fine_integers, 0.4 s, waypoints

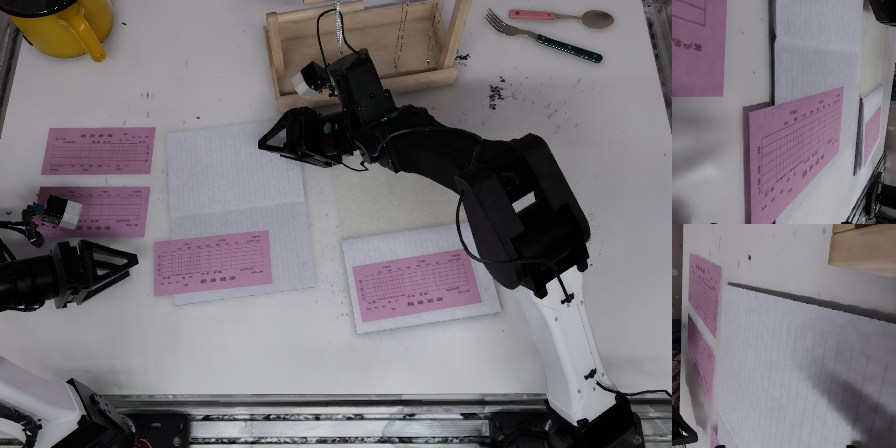R 429 95 36, 8 85 -51, 17 -52 -84, 49. L 233 308 45, 31 -80 -51, 8 -52 85, 49. Camera -4 -1 852, 35 1 -94, 0 -100 -1
42903,9499,3560,-21134,-1314,-1922,4874,23320,30757,4533,21050,2688,2905,4920

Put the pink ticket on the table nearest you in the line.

41985,8507,855,-21957,-802,-1383,4991,23617,30711,5806,20484,2717,3174,4956
